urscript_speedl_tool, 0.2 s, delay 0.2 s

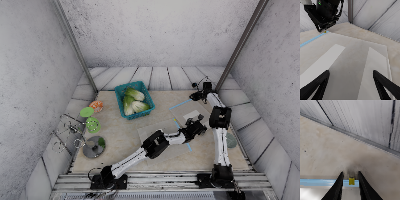R 383 852 793, -35 73 59, 88 3 48, 35. L 373 864 525, 55 37 75, 80 0 -60, 96. Camera 878, 0 75 66, 100 0 0

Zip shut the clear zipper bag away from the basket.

speedl(in_tool([-0.022, 0.000, 0.002, 0.00, -0.01, -0.01]), a=5) # right
rq_move(166) # right
speedl(in_tool([0.000, 0.000, 0.000, 0.00, 0.00, 0.00]), a=5) # left
rq_move(1) # left
